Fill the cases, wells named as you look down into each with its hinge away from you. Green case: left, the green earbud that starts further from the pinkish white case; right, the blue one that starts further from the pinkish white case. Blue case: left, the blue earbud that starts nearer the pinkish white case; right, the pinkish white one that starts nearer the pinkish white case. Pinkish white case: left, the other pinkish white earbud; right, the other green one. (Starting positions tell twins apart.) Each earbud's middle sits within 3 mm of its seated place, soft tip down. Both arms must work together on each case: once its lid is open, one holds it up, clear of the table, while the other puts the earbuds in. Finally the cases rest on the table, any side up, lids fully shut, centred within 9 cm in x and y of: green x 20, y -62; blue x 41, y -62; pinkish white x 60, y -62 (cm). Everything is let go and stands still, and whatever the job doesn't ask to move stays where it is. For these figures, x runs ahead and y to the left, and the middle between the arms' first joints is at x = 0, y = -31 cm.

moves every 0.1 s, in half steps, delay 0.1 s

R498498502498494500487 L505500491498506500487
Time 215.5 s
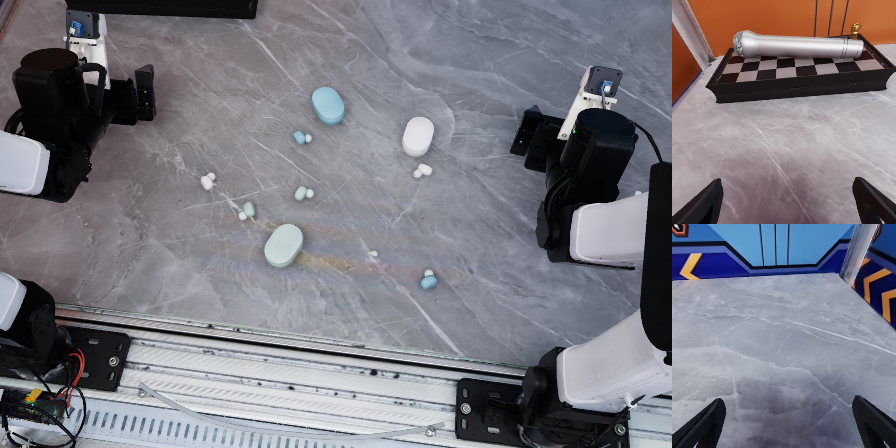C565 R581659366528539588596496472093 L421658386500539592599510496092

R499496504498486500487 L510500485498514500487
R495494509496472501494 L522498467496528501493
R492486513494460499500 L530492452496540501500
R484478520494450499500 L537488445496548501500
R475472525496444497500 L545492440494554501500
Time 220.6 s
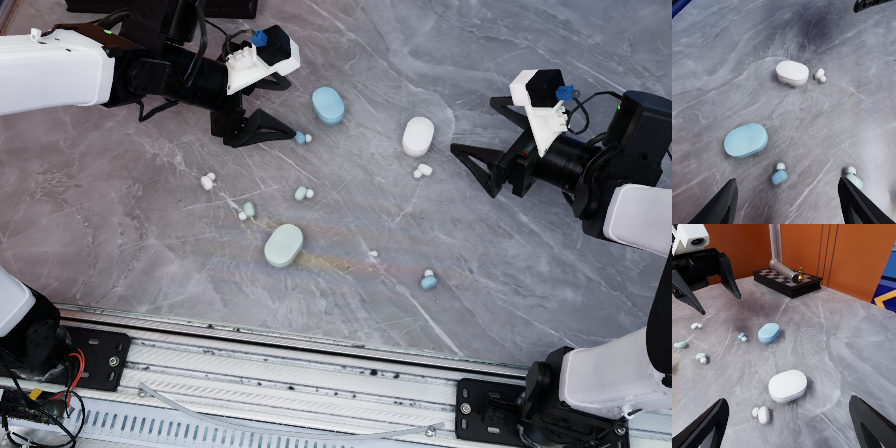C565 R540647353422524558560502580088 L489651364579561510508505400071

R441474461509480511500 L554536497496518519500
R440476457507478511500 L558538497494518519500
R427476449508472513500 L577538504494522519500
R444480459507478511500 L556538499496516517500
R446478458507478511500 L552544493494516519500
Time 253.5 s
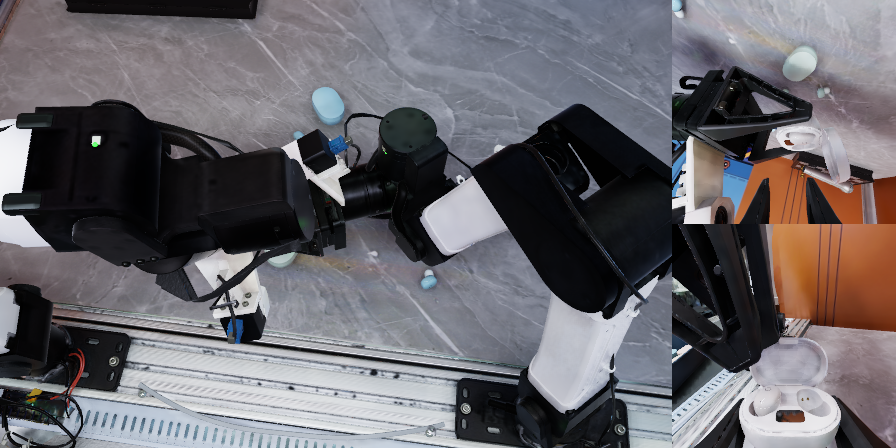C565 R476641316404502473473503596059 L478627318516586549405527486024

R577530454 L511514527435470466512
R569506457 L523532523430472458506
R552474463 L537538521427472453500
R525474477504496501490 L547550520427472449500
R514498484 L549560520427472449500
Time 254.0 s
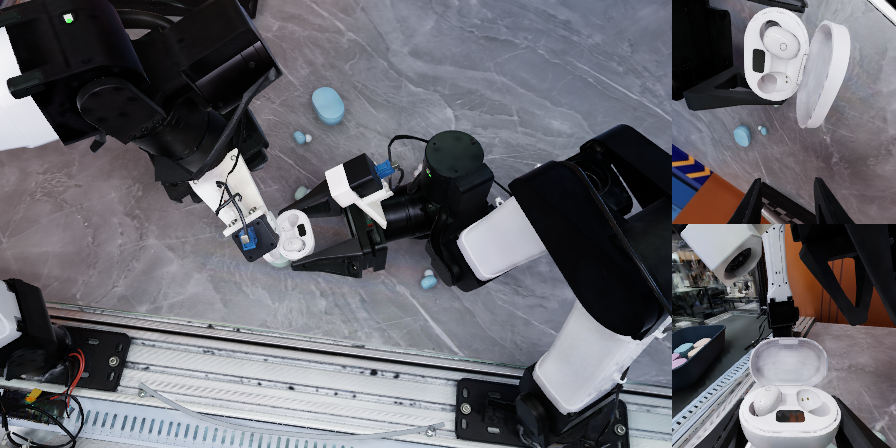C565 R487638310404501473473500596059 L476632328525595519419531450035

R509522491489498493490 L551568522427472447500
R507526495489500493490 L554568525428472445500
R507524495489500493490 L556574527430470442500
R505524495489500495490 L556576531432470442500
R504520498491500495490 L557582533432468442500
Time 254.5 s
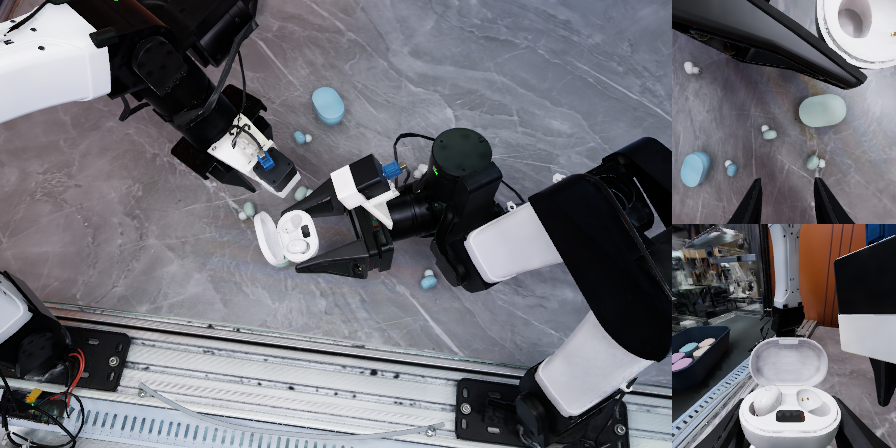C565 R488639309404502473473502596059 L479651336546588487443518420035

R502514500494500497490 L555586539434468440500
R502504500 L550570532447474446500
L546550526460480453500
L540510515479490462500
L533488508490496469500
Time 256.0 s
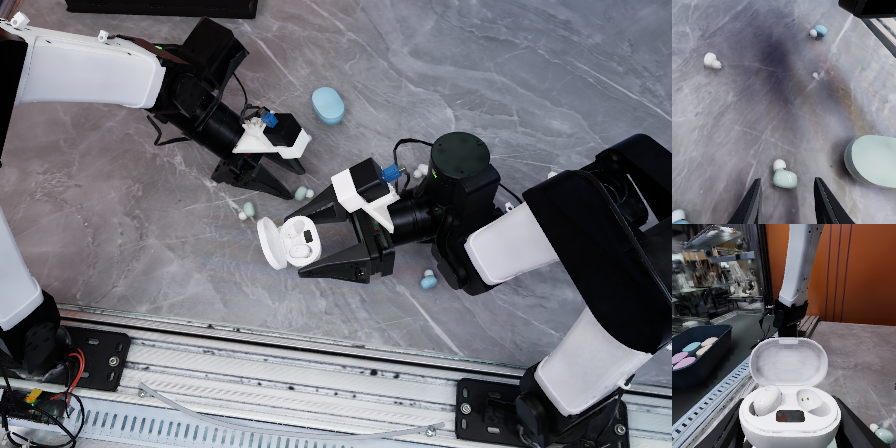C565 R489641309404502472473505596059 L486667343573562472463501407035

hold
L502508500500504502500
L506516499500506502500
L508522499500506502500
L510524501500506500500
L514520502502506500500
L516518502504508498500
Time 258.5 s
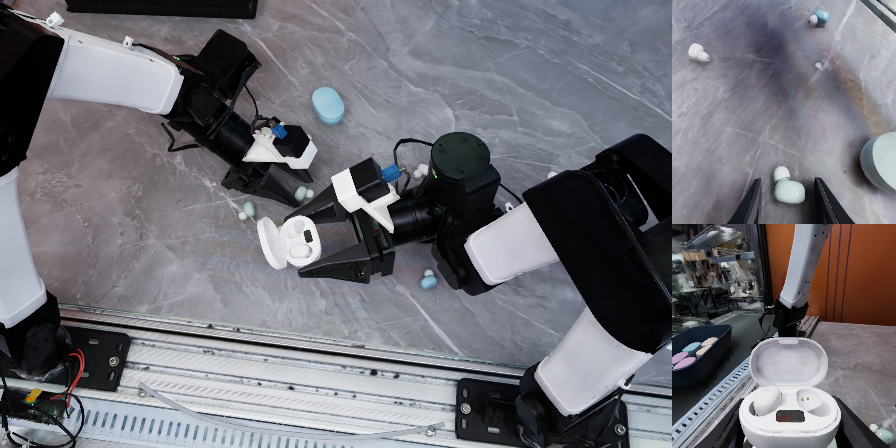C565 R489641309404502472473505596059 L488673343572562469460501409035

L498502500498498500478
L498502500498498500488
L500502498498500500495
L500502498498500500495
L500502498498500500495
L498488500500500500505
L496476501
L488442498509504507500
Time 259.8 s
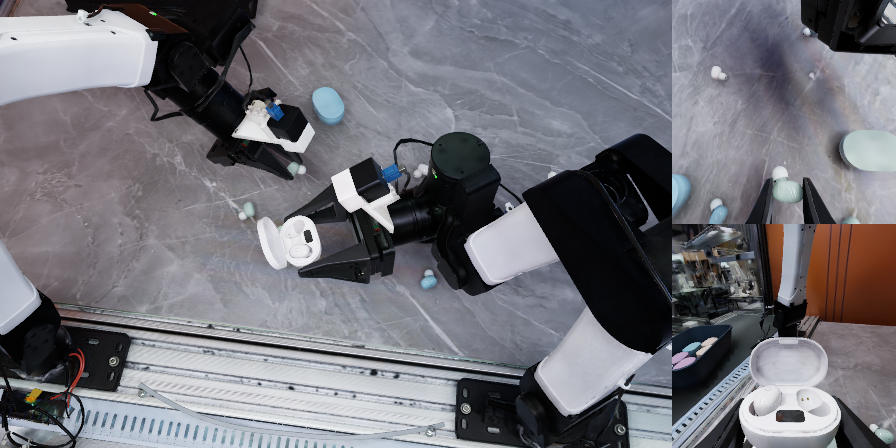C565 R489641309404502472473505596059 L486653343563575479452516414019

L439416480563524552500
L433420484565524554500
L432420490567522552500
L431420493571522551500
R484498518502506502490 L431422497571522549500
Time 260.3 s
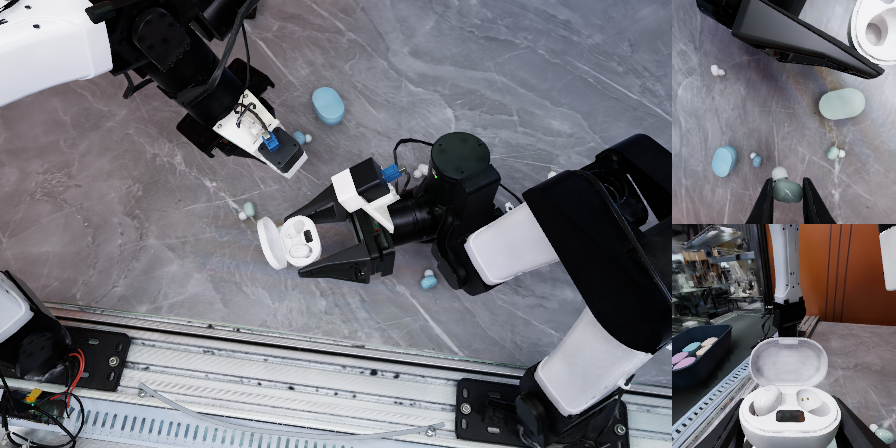C565 R489641309404502472473505596059 L479638339538593504432530433019

R470496534504510501490 L432422501573522549500
R441490572509522505490 L432426505575520549500
R414478602515532506490 L432426507577520547500
R399476622515542508490 L439436510568516540500
R395476628515546508490 L443444515559512533500
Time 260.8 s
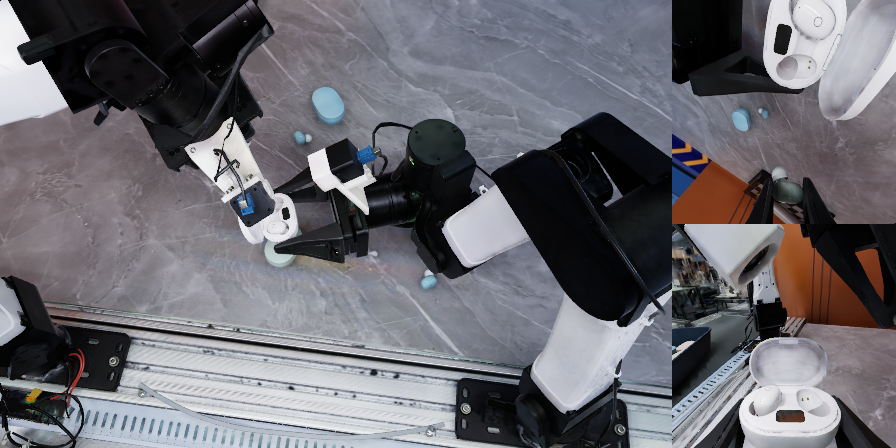C565 R478641321402502482482500598059 L472627335516592537413531461019

R415482612511542507490 L454464520541504523500
R435486593509536505490 L464480517526500515500
R465490559504526503490 L472500518517498508500
R480492535504518501490 L478514519513498504500
R488494518504510501490 L482520520512498500500
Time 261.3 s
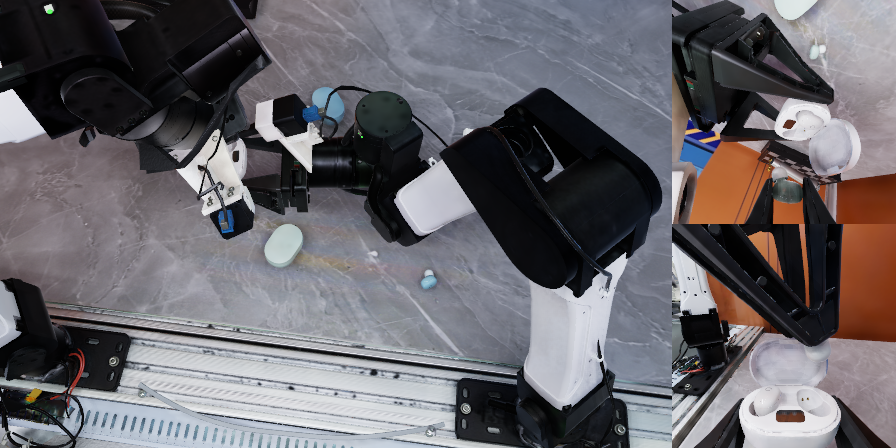C565 R467639335400500500500496600059 L467627337508587548409526467019

R489494511504506501490 L489514524512500498500
R491492507 L491500523511498495500
R491492505 L494486519513498494500
R493492505 L496480515511498495500
R495494505 L493482511511498495500
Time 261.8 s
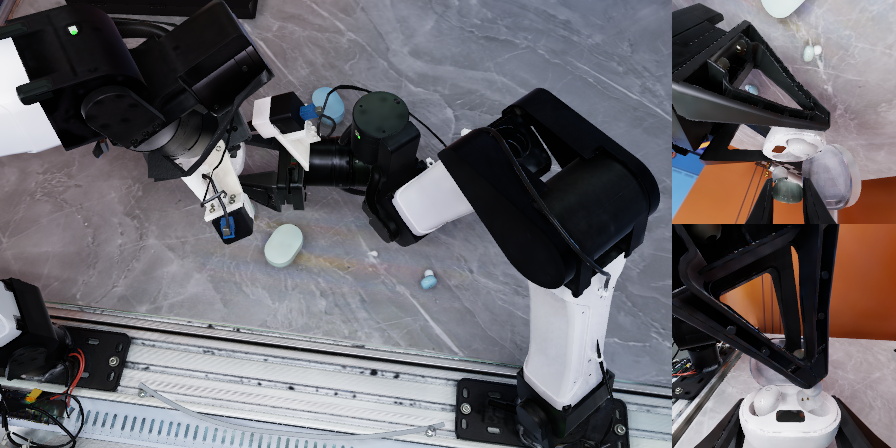C565 R466639336400499502502495600059 L467631338507587549409525468019

R497496504 L491482509510498497500
R498500500 L489482509510498497500
L489484507508498497500
L493490505506498497500
L495498505
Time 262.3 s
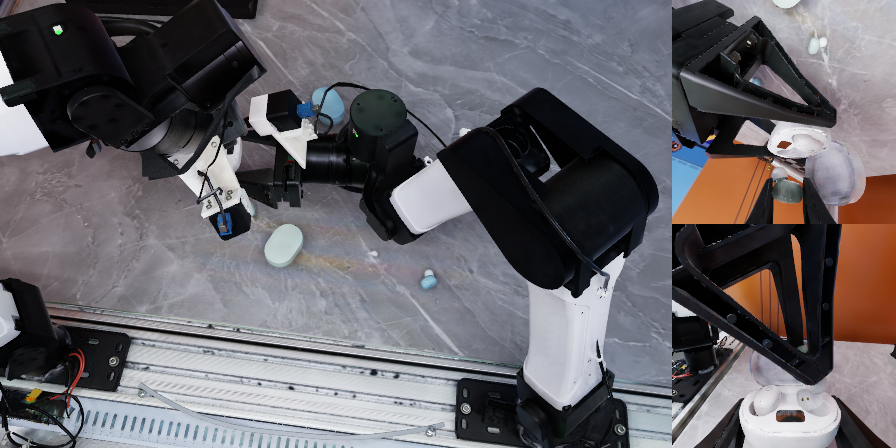C565 R465638337400499503503494600059 L466628339509585552410529469019

hold
hold
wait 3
L502504500
L502508498
L502514500
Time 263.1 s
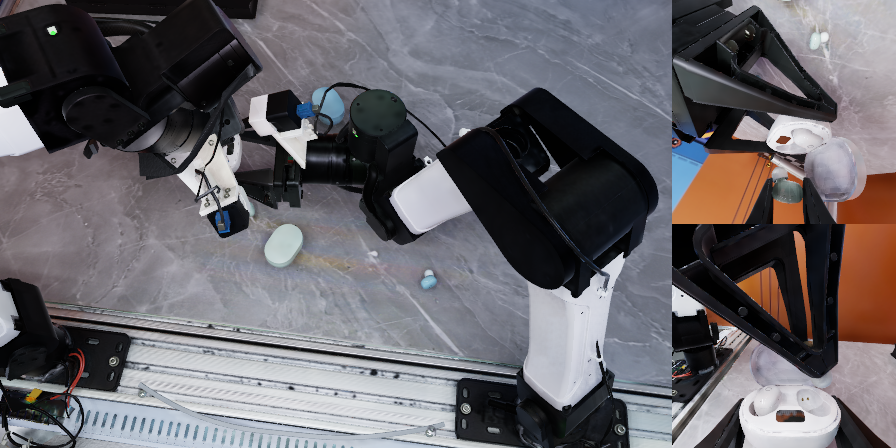C565 R465638337400499503503494600059 L466629340509585553410529468019

L504518499
L504514499
L506512499
L506512501
L506510499
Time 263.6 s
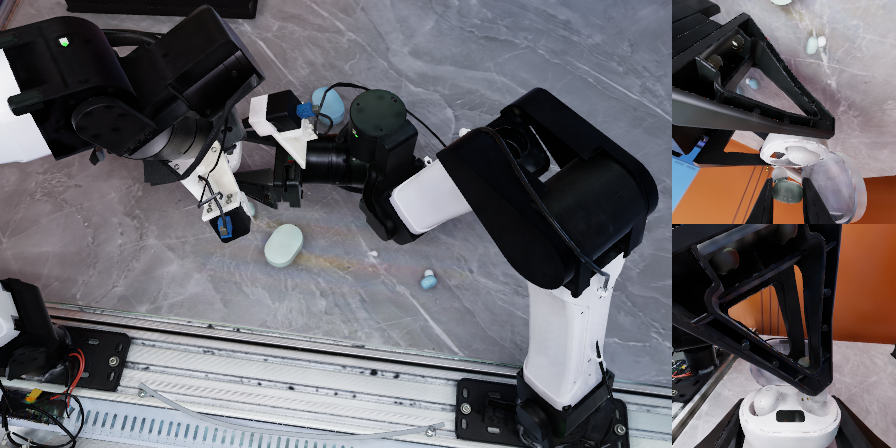C565 R465638337400499503503494600059 L466632340508585552409528468019

L506508499
L506508499
L506506499
L504504499
L504502498
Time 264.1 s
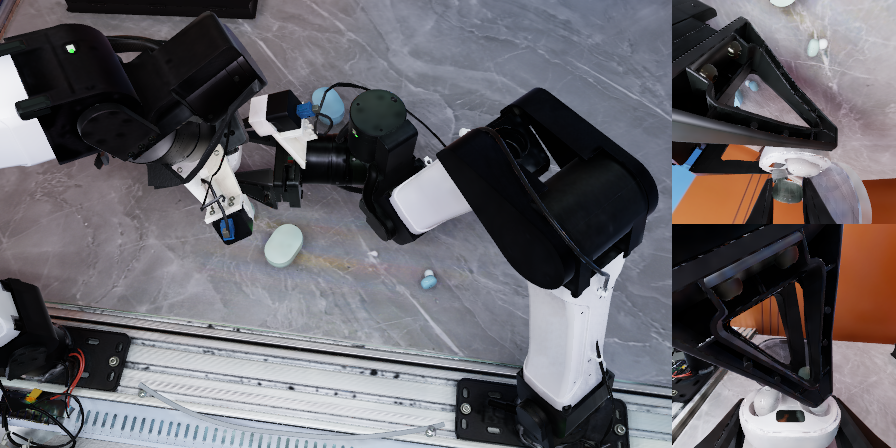C565 R465639337400499503503494600059 L466633340509585552410529468019

L504502498
L504502498
L504502498
L504502498
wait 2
L502504500
L502504500
L504504499
L504504499
L502504498
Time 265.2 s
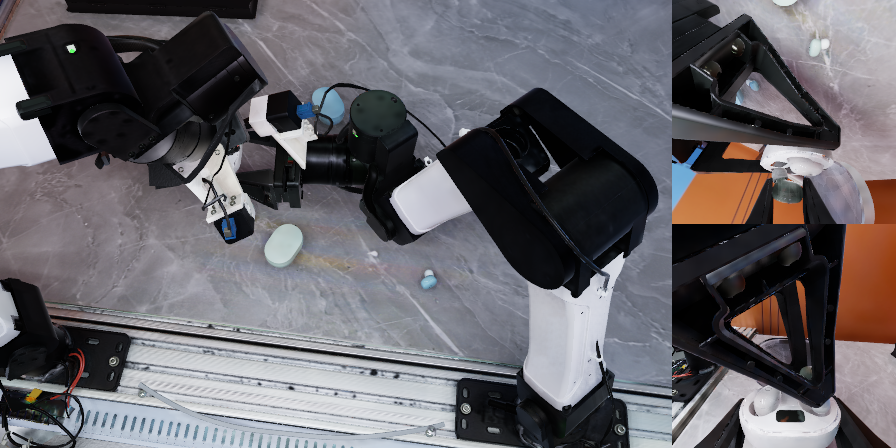C565 R465639337400499503503494600059 L467633340508585553410529468019

hold
hold
L502502498500500500514
L502502500500500500505
hold
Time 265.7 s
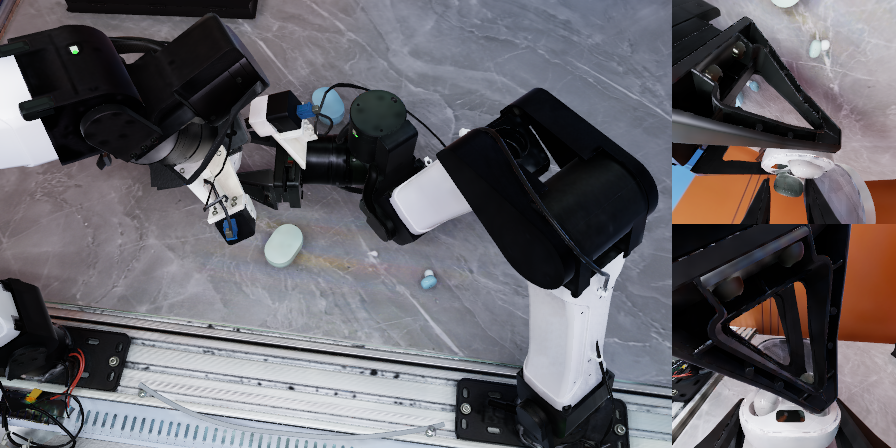C565 R465639337400499503503494600059 L467633340509585553410529468028

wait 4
L500492498
L500482498
L496454488
L495426478500502502500
L495432480
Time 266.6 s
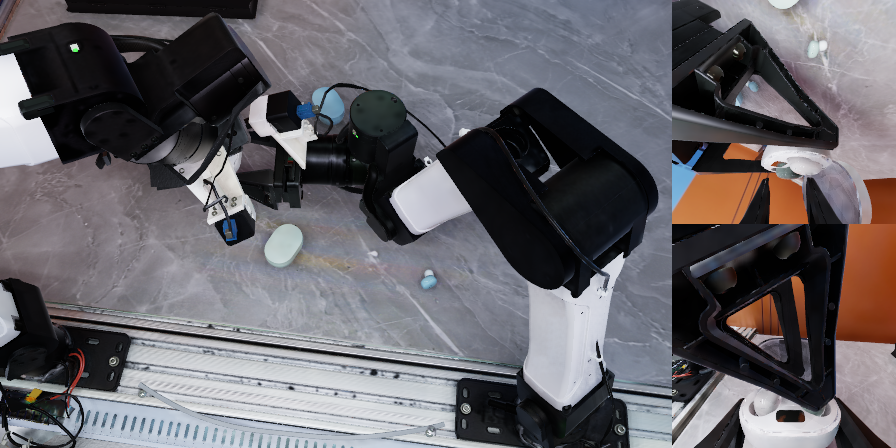C565 R465639337400499503503494600059 L467629339509585553410529468024

R509500495498496498490 L481440464499508504475
R517500488498492498490 L467450448493512511475
R518500486496490499490 L467448446493512511492
R535494473496482499490 L468464454495516509500
R544488468496478501490 L465492462495516509500
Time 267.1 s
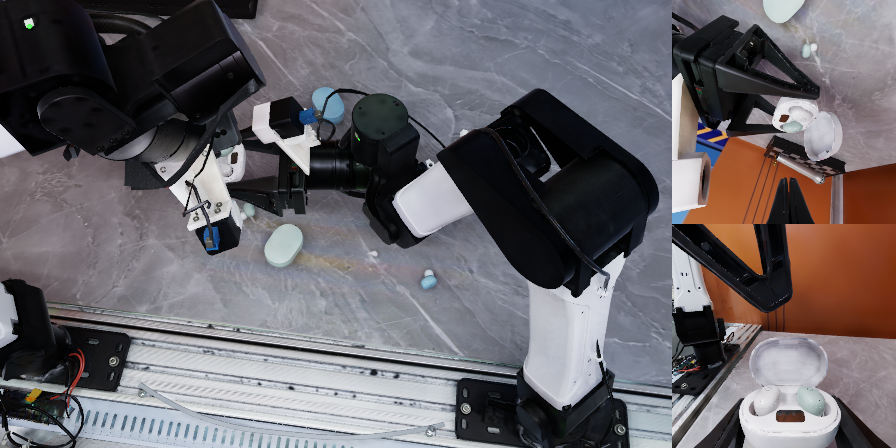C565 R467641334400501498498497600059 L466621332509586551407525474000

R546484466496478501490 L468510470495516511500
R534474469498480502490 L479524478495514509500
R523470473501482504490 L490526485497510504500
R520472479501486504490 L497526490496508501500
R518476484500488502490 L503518494498506496500
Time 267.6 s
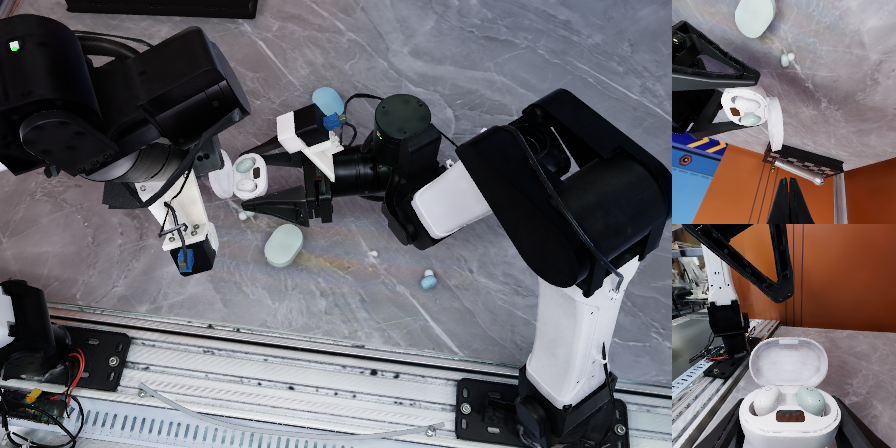C565 R473642329401502488488501599059 L462627329505587548404518479000

R517476488502492502490 L505508495499506494500
R511474493502494504490 L505504495499506494500
R508476497 L503504494499506494500
R506480499 L503506494499504494500
R506480501 L503508494499504494500
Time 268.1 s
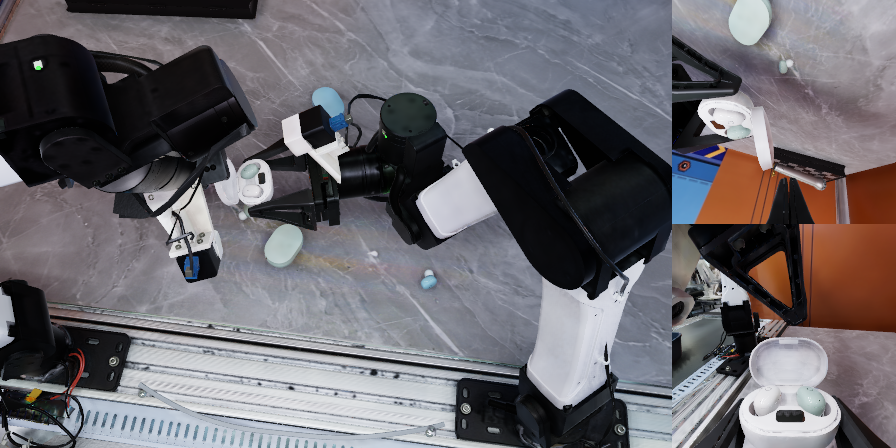C565 R475642328401502484484502599059 L463630329506587549404518479000

R506480501 L503502494499504494500
R504480501 L503496494499504494500
R502482500 L501490494499504494500
R500490500 L501490492497504494500
L499490492498504496500
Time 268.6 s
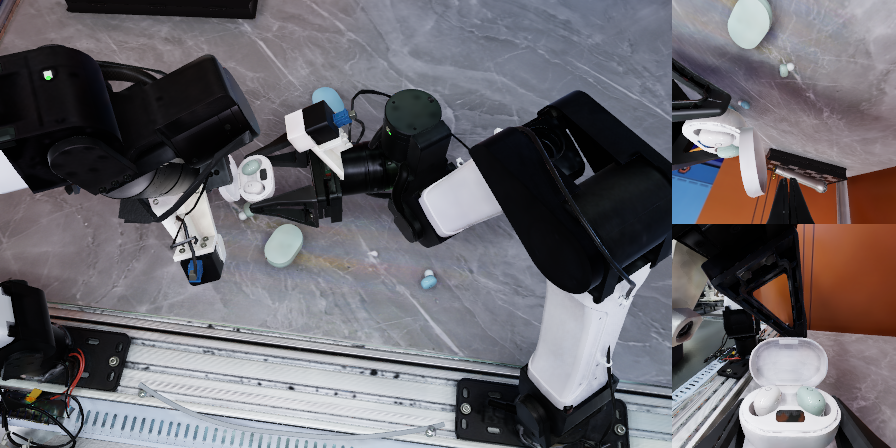C565 R475639328401501484484501599059 L463632329506587549404518480000

L499490492498504496500
L499492494
L497494494
L499498496
hold
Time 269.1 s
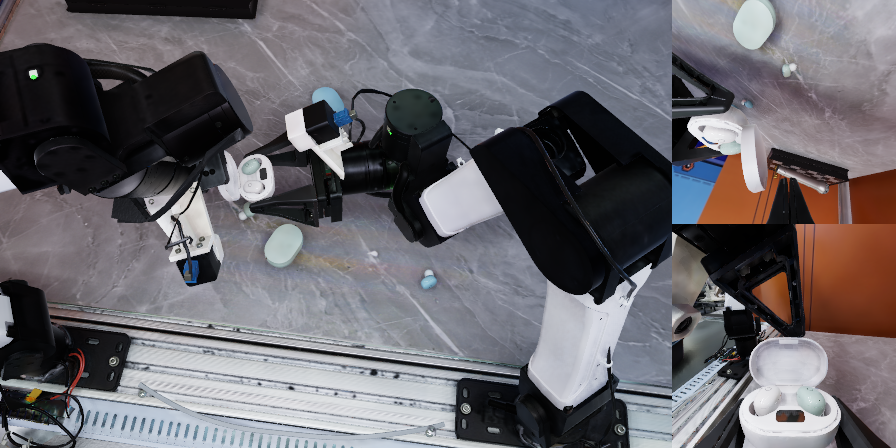C565 R475639328401501484484500599059 L463631328509587548404521481000

hold
hold
hold
hold
hold
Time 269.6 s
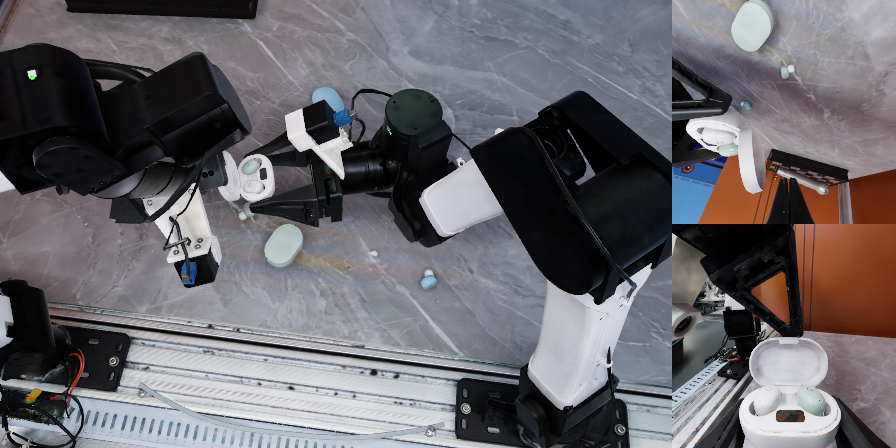C565 R475639328401501484484500599059 L463631328508587548404520481000

L506500501500502500500
L512502502498504500500
L527502503
L541502505498506500500
L551498508
L556496511
L558492511
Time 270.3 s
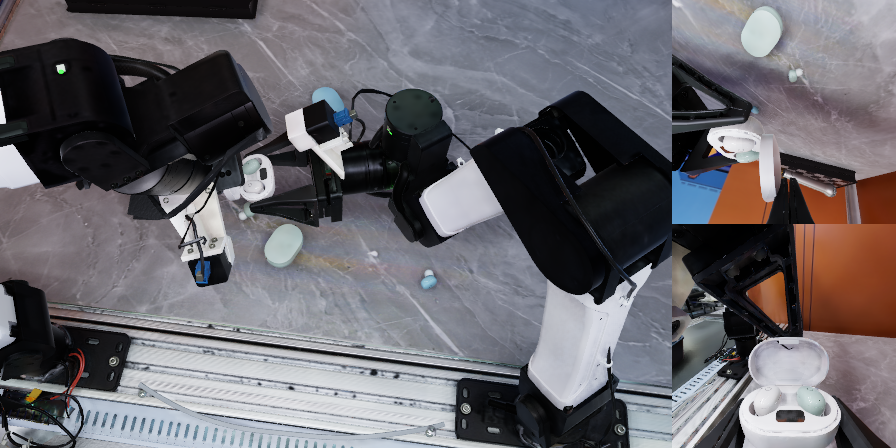C565 R475639328401501484484500599059 L469631329509588546403518484000

L554494511
L539498507
L529500506
L527500507
L523506507
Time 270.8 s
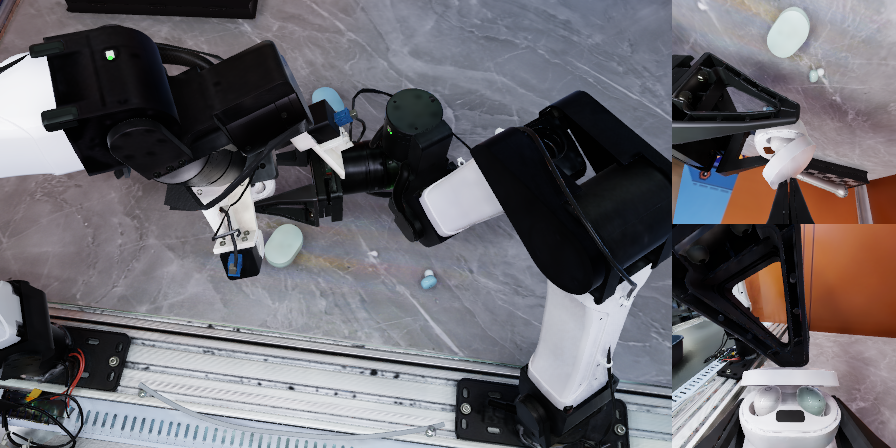C565 R476639328401501484484500599059 L476629330510588546403518486000

L519514506
L513520504
L512524502
L510528503
L508532501
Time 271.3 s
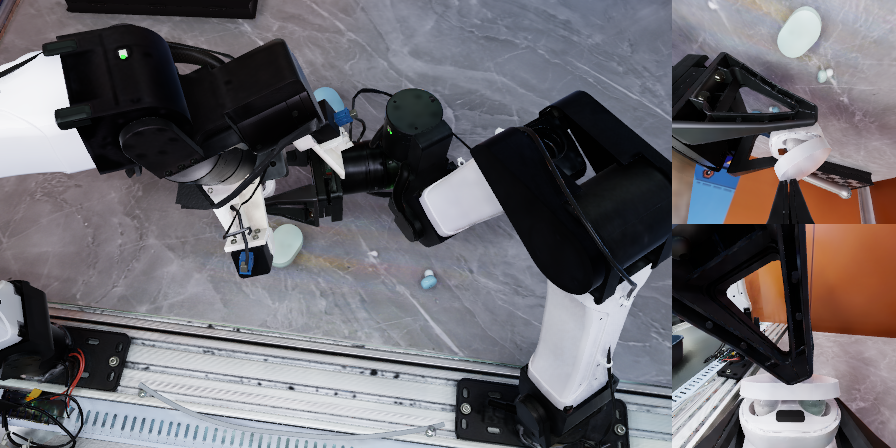C565 R476639328401501484484500599059 L478630330511588547403520486000

L506532503
L506528503
L506522503
L504520501
L502518502
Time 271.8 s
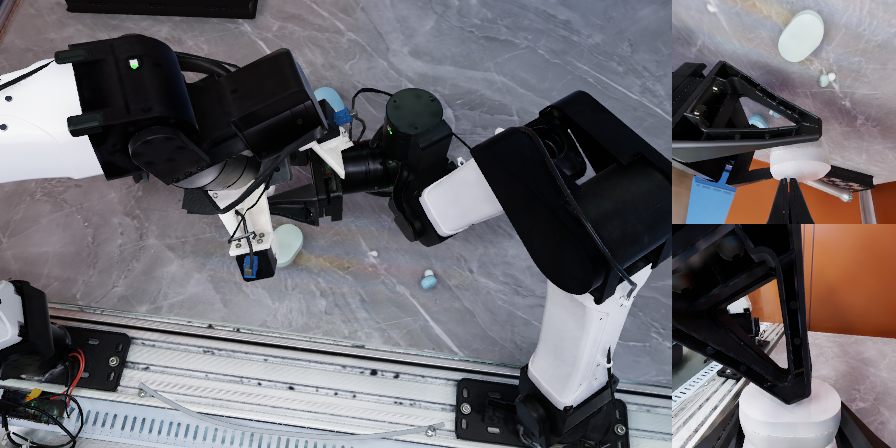C565 R475639328401501484484500599059 L479632330511588547403520486000

L502518502
L502518502
L502516502
L500512502
R502494500 L500508500
